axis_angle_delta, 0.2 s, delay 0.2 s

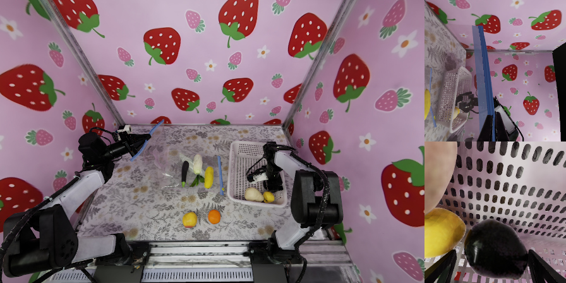R 286 -351 58, -4 -20 -98, 100 1 -4, 88. L 380 213 307, 56 -83 -1, 2 0 100, 3. Camera -51 -55 796, 64 0 -77, -1 -100 0

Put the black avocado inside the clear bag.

right position: 1.0 0.1 -2.0; rotation: -0.27 -0.75 0.60 1.3; gripper: 7.5
left position: 0.0 0.0 0.0; rotation: 0.18 -0.98 0.00 0.1; gripper: 0.0
